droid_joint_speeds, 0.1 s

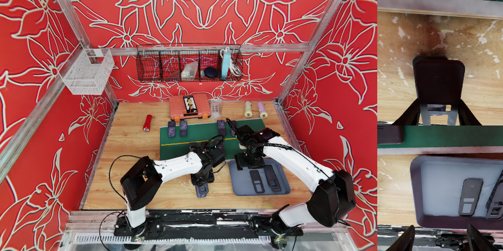R joints 29 87 70 -74 1 24, 223 -185 121, -1 0 -100, 8 -100 0, 68. L joints -57 106 74 -55 0 -64, 187 15 47, 1 -4 -100, 14 -99 5, 47. Camera -99 63 864, 61 2 -79, 0 -100 -2

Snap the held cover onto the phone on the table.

[0.00, 0.00, 0.00, 0.00, 0.00, 0.00, 0.26, -0.01, 0.00, 0.00, 0.01, -0.01, -0.02, 0.98]
